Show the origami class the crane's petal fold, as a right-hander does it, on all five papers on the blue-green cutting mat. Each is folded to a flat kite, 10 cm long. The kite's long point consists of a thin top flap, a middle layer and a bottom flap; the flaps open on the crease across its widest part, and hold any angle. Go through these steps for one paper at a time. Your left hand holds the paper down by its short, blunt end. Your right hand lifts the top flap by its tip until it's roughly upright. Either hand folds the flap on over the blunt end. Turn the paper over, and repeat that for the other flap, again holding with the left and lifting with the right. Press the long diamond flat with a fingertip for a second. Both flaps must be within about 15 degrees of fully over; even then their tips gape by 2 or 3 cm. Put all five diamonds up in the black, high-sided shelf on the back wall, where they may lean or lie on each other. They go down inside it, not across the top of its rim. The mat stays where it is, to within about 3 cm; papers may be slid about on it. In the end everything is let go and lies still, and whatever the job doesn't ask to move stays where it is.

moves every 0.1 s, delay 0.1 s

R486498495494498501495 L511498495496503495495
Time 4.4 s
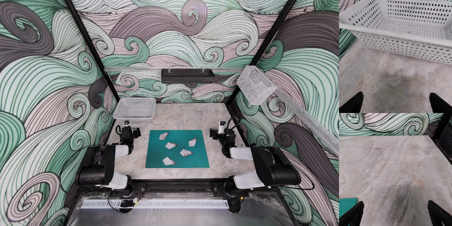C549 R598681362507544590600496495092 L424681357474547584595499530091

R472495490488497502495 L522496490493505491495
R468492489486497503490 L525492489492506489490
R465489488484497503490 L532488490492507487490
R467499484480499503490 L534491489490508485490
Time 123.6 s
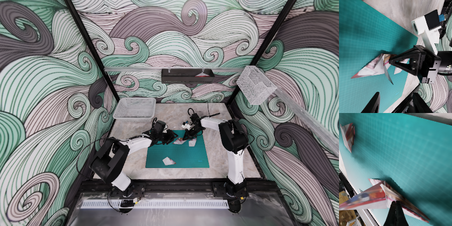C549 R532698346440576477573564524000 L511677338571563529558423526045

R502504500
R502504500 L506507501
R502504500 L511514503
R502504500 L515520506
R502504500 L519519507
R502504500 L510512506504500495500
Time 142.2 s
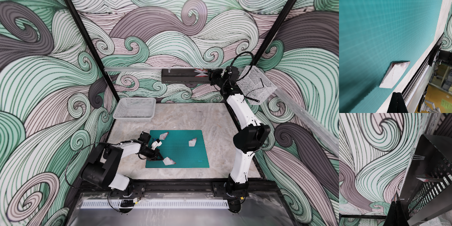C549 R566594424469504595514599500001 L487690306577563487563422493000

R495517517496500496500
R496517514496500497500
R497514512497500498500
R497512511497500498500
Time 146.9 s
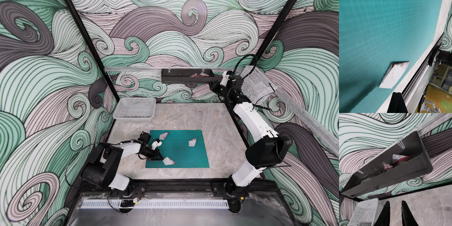C549 R571608404471526592580559508016 L487690306577563488563422493000

R488492462497496497500
R487493461497496497500
R485500455495496497500
R489494464498497497500
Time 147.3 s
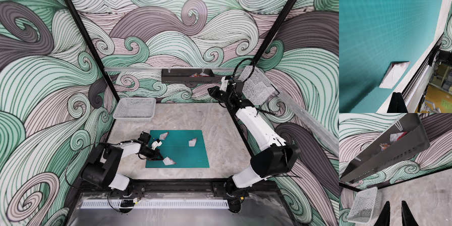C549 R568613393468536588581558505016 L487690306577563488563422493000

R489495465498497497500
R489498465497498497500
R487505459494497497500
R490498467497498498500
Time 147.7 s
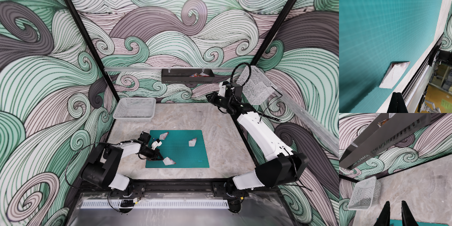C549 R564618382467545583583556503016 L487690306577563488563422493000

R490498467497498498500
R490501466496499498500
R486507461494499498500
R490501469496499499500
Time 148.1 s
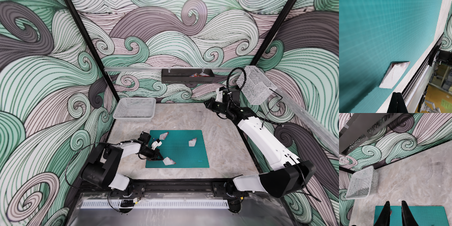C549 R560623372466553578584553500016 L487690306577563488563422493000

R491501470496500499500
R491504469496500499500
R486510463494499499500
R490503471496499500500
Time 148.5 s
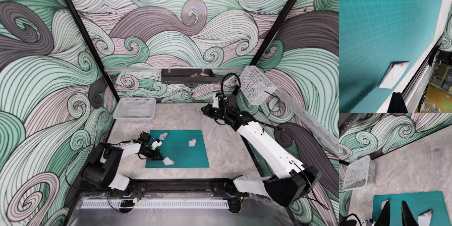C549 R556629362467561572586551497016 L487690306577563488563422493000

R491503473496500500500
R490505472495501500500
R486511465493500499500
R490505472496500500500
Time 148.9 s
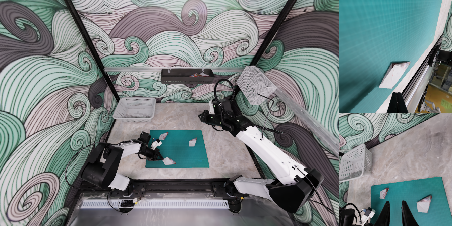C549 R551635353467568565587548494016 L487690306577563488563422493000

R492505474496501500495
R491507473495501500495
R486512468493500499493
R490507475495501500494
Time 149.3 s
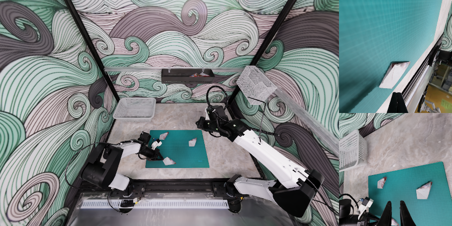C549 R547641343468575558589545492010 L487690306577563488563422493000

R492508476495501500495
R491509475495502500500
R486514470494501500500
R490508476496501500500
